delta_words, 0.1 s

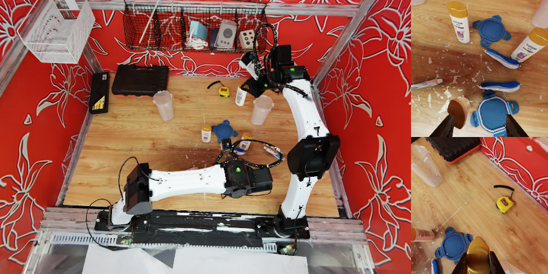R 160 659 590, -54 71 46, 67 2 74, 24. L 79 740 288, -5 77 64, 99 -4 13, 52. Camera 908, 1 88 48, 100 -1 0

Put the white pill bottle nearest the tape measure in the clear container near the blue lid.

R right 38 up 33 near 5 tipaway 1 cw 6 close 24 L right 8 down 11 cw 2 tipleft 2 close 1
